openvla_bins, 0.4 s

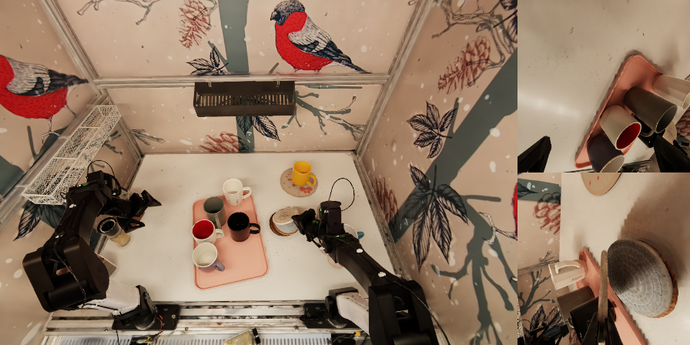R 135 172 863, -52 -11 85, 35 87 33, 6. L -387 151 824, 43 33 84, 64 -77 -3, 92. Camera 877, -1 -65 -76

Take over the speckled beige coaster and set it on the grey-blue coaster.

128 131 132 129 127 129 6 128 128 128 128 128 128 255
